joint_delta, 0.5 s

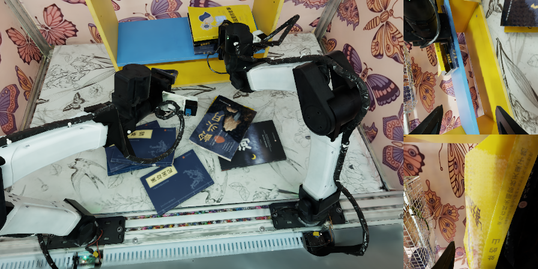R joints 25 113 69 37 24 93, 545 -130 199, 99 1 -12, -12 1 -99, 40. L joints -39 81 46 10 -7 88, 346 47 184, 77 -48 -41, -35 22 -91, 64. Camera -115 2 710, 49 -4 -87, -8 -100 0

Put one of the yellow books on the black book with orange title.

R494450593181473557507 L500500500500500500501
